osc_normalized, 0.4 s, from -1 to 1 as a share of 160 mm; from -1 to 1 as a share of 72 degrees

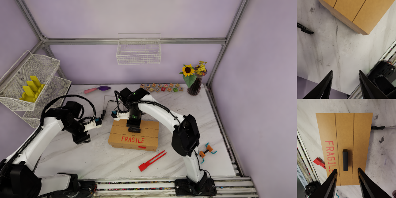R 279 10 168, 2 15 -99, 99 -10 1, 47. L 226 256 146, 10 -14 -98, -90 -43 -3, 56. Camera -125 -61 881, 63 -2 -77, -2 -100 0

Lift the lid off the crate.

[-0.015, -0.022, -0.068, -0.010, 0.005, -0.001, 0.00, -0.006, -0.016, -0.005, 0.004, 0.004, -0.008, -0.23]
